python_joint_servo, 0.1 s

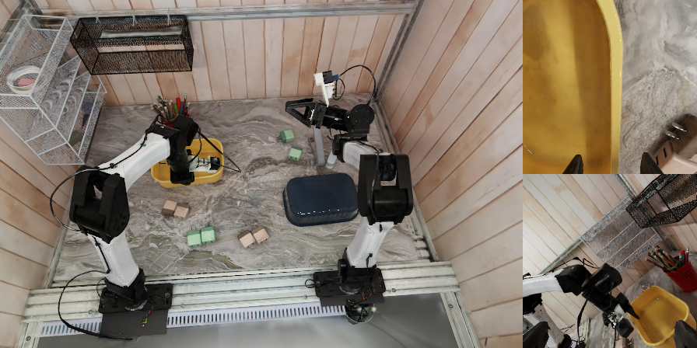R joints -2 103 61 75 -76 72, 409 -162 315, 27 95 14, 76 -12 -64, 92. L joints -23 107 83 -60 -4 63, 351 168 81, 14 3 -99, -99 -7 -14, 42. Camera -188 -47 948, 52 -3 -85, -7 -100 -1
right.servo_j([-0.038, 1.793, 1.057, 1.316, -1.318, 1.256])
right.gripper.move(0.092)
left.servo_j([-0.397, 1.872, 1.455, -1.038, -0.076, 1.099])
left.gripper.move(0.042)

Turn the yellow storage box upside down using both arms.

right.gripper.move(0.093)
left.servo_j([-0.393, 1.891, 1.407, -0.967, -0.070, 1.109])
